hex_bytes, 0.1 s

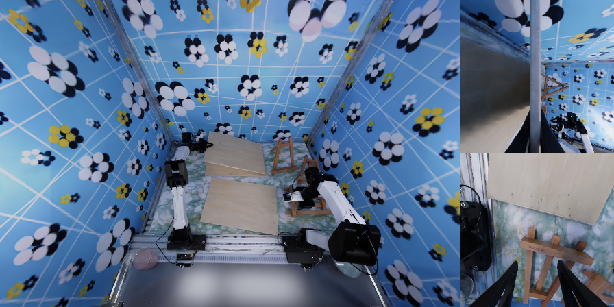R 344 785 289, -20 98 -3, -7 1 100, 60. L -158 763 710, 89 28 35, 31 -95 -2, 8. Camera 905, -2 77 64, 100 3 0

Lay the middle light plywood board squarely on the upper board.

8008008008008008005A68027FA7FB8007FF80BFFF
